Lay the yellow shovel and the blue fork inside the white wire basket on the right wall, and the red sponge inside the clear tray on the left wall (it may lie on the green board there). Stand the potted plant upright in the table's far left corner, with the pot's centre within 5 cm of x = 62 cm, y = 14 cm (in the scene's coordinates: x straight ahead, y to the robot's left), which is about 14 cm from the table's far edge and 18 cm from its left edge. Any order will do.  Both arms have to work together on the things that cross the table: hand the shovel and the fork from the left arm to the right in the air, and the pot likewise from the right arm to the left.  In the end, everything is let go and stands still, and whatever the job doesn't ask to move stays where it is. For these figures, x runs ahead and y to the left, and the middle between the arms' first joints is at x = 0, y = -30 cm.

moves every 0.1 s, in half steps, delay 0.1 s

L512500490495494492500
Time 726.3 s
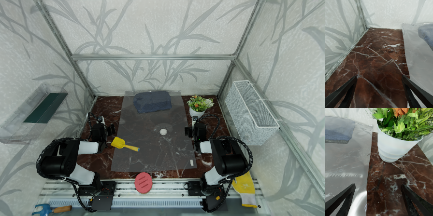C550 R556703379502554584599488505096 L398701378470548583595507530095

L524500481489488483500
L549496461480472467490
L564490449473458452490
L571492435466446442486
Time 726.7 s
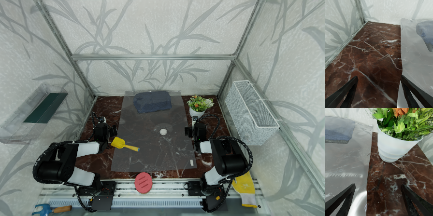C550 R556703379502554584599488505096 L405701375473556578595500533088

L568506416455438438491
L561522399447434437488
L560524390442432438492
L563520389445432437488
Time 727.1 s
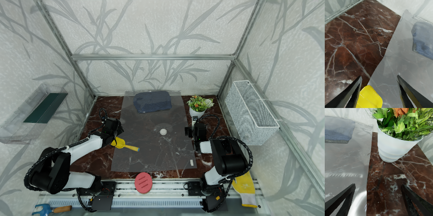C550 R556703379502554584599488505096 L420698368479575562582479553073

L571518390445434437492
L577518392443436436488
L580516395443438436492
L565510413451448448493
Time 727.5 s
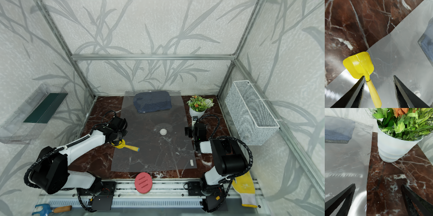C550 R556703379502554584599488505096 L433699356493592539555471578058

L552506430460456457500
L528504453473470475500
L515500471482482487500
L504498482489490494500
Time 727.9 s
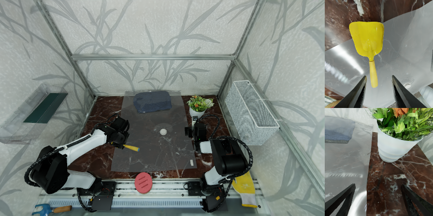C550 R556703379502554584599488505096 L440701347508597523533475591053

L500496489492494499500
L499496491494496500500
L498496493495498502500
L498496495
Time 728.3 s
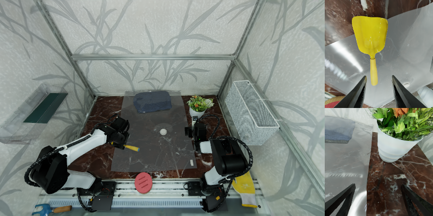C550 R556703379502554584599488505096 L441701346509597522530476592053

L498498495
L497500497
hold
hold
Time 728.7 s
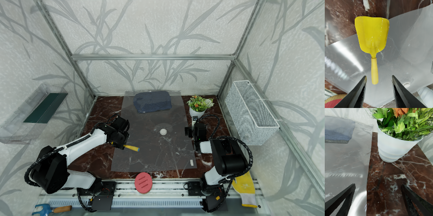C550 R556703379502554584599488505096 L440700345508598521530478593053

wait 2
L506504500498500499500
L511510498
L519526494490502503495
L525540490485502507495
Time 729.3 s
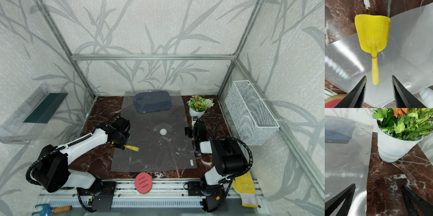C550 R556703379502554584599488505096 L441701345508598519531480593052

L518558492479502511491
L510566495476500512493
L503562499479498511500
L501554503481498510500
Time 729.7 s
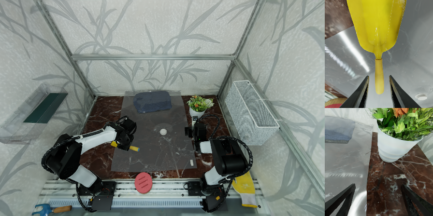C550 R556703379502554584599488505096 L444713343500600505534496594043

L501536503489498507500
L501522503492498504500
L498510499
L498504499
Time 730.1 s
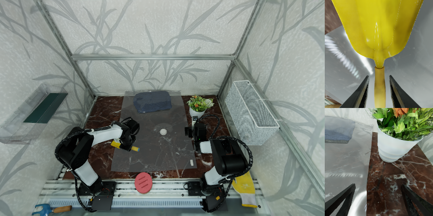C550 R556703379502554584599488505096 L445717344497600500534502594043

L497504497
L497504497
L497504497
L497504497
L497504497
L497504497
L497502497
L497502497
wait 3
L499502497500500500460
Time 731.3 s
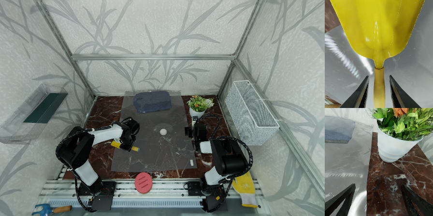C550 R556703379502554584599488505096 L445718344497600499534502594043

L499502497500500500460
L499502497500500500479
L499502497500500500479
L499502497500500500479
L499494497
L499486497
L499470497
L499454497
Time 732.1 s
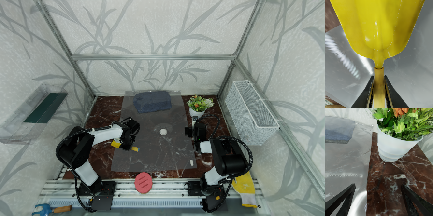C550 R556703379502554584599488505096 L445718344497600499533502594022

L498448499
L504446508
L505456510
L505466508
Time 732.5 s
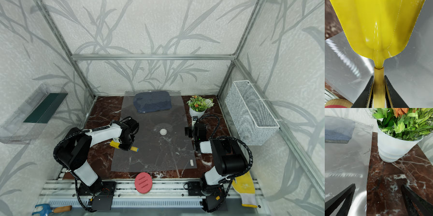C550 R556703379502554584599488505096 L444714342496600497533504594022

L504472508
L505472510
L506472513505502498490
L508472514505502498490
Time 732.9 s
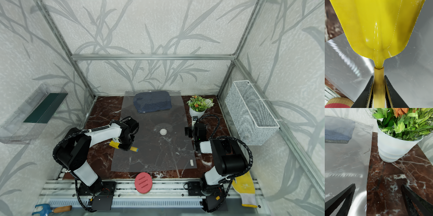C550 R556703379502554584599488505096 L444713342496600496533505594022

L506476513505500498490
L504486508
L500496500
hold
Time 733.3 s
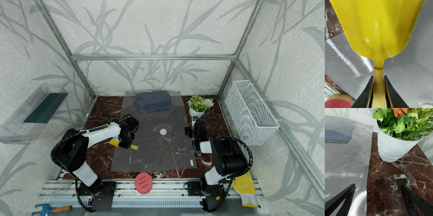C550 R556703379502554584599488505096 L444710343497600498533503594022

hold
hold
hold
R499494485 L501486503
R496488471 L501472503
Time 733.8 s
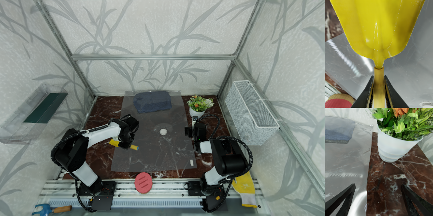C550 R556703379502554584599488505096 L444710343497600498533503594022

R493474438 L510432508501502496490
R488464412 L517398511500504494490
R472454415501494498500 L534376523498510482490
R459456427498486495500 L545374528493516474490
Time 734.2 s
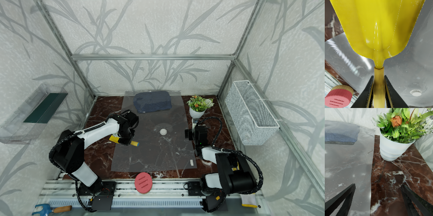C550 R552694369499549587599489508096 L448696348502600503534497594022

R425452461500470489489 L556392538488528459490
R399448484501456481489 L565412548484540447490
R376428500508444478486 L569430560487550437490
R365400507519438477492 L572432565494556431490
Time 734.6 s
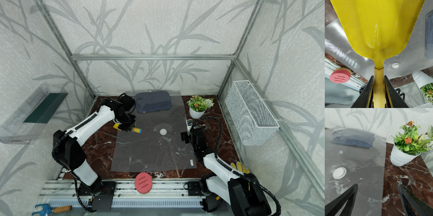C550 R540686365486547587596485524084 L456677358522598503542488590022

R361390495525434479488 L573422562506556427490
R358392481525434479491 L574414558517554427490
R360392464529434481487 L590430527517540438490
R361390454530434482492 L605446505516528451490
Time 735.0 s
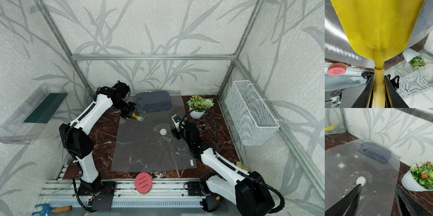C550 R517669364460538584581472551068 L464664370551586500554469578022

R372392443532436482489 L600470490511516464490
R379392435534438483492 L592476489511508472490
R408414442528452487493 L560484495508502479490
R434438454523464489500 L535480503508500484490
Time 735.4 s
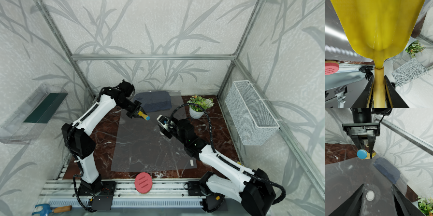C550 R496651356436528572559458569055 L476660368562578497555459572022

R467470475514480492500 L521480508507500486490
R483486489507488494500 L517486506507500488490
R491490496503494497500 L516488504504502489490
R493486497 L516488504506502489490
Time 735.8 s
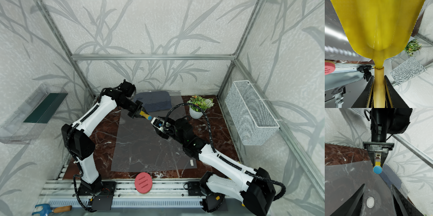C550 R490647351429526566549451572053 L478659368564577499553457573022

R494484498 L514490503505502491490
R494482498 L510492502505502493490
R496484499 L506496500
R496492499 L504498501
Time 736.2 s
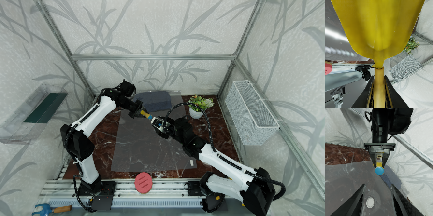C550 R490646351429525565548450572053 L480658369567574501552453571022

hold
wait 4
R496496505
R490494509
R480494520501500498500
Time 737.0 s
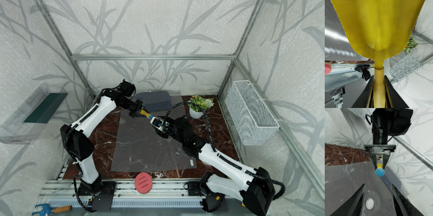C550 R489645351428526565548450572053 L480657369568574501551452571022

R470496529
R464504538
R464508540
R467506537506500502500
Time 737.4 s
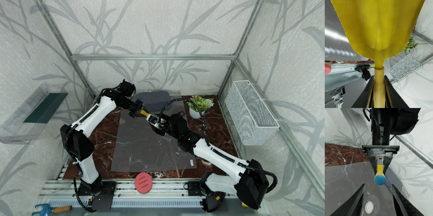C550 R484647356429529564546451574053 L480657369568574501551452571022

R470498534507500505500
R479488526508500507500
R487482518508500507500
R494480511508500507500
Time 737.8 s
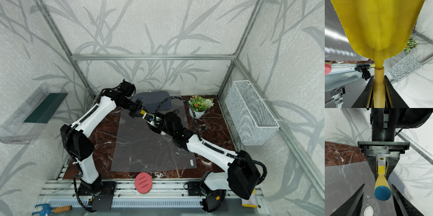C550 R479651361429530564545450574053 L480657369567574501552452571022

R497480507507502505500
R499484508507502505500
R500488506505502504500
R500490506
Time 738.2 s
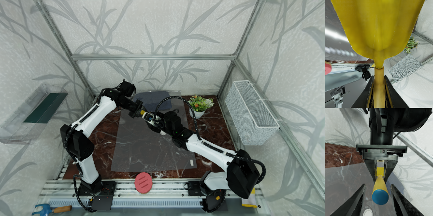C550 R479649361428528564546450573053 L480657369567574500552453571022

R500492506
R502494505
R502494505
R503496503
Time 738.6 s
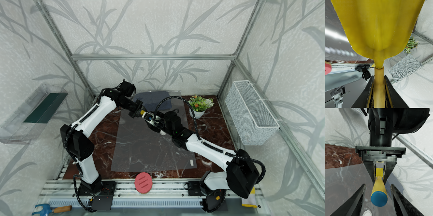C550 R478648361428526564546449573053 L480657369567574500552453571022

hold
hold
hold
hold
R500502500500500500460
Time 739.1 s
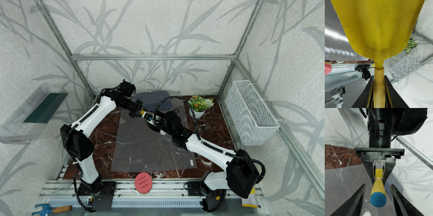C550 R478648361428526564547449573053 L480657369567574500552453571022

R500502500500500500460
R500502500500500500466
R500502500500500500477
R500502500500500500477
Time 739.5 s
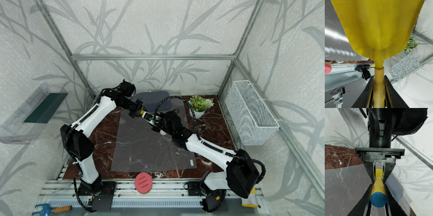C550 R478648361428526564546449573024 L480657369567574501551453571022

R500502500500500500477
L500500500500500500521
L500500500500500500521
L500500500500500500518
hold
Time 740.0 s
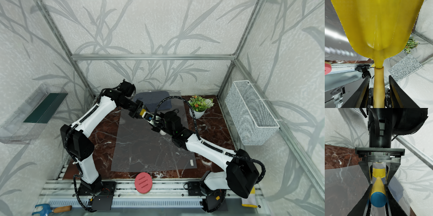C550 R478648361428526564546449573024 L480657369567574500551453571041

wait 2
R517492496 L487488500
R531486492 L477474500
R568466483499502502490 L442460495
R600450473499504502490 L408454493
